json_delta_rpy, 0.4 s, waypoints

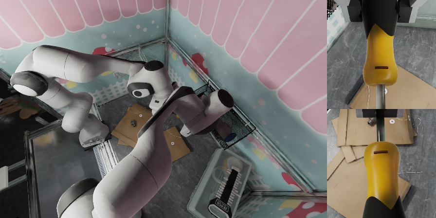R 497 -89 436, -16 28 -94, 87 50 0, 31. L 446 -6 444, 16 -28 -95, -86 -51 0, 6. Camera 232 -302 1087, 25 44 -86, 87 -49 0

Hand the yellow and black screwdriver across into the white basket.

{"right": {"position": {"x": -0.4, "y": 2.3, "z": 1.5}, "rotation": {"roll": 0.0, "pitch": 0.0, "yaw": 0.1}, "grip": 0.86}, "left": {"position": {"x": 0.5, "y": -0.2, "z": -1.0}, "grip": 0.00}}
